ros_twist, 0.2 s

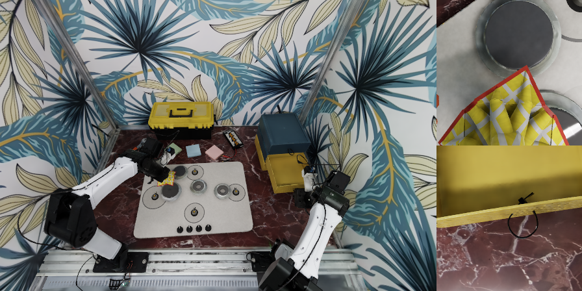R 196 -400 180, 49 -3 -87, -5 -100 1, 51. L 328 170 115, 27 -18 -95, -53 -85 0, 18. Camera -113 -64 888, 62 -1 -78, -1 -100 1

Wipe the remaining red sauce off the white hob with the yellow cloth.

right_twist: {linear: {x: 0.000, y: 0.000, z: 0.000}, angular: {x: 0.00, y: 0.00, z: 0.00}}
right_gripper: {position: 0.052}
left_twist: {linear: {x: 0.107, y: 0.168, z: -0.010}, angular: {x: -0.02, y: -0.02, z: 0.92}}
left_gripper: {position: 0.011}
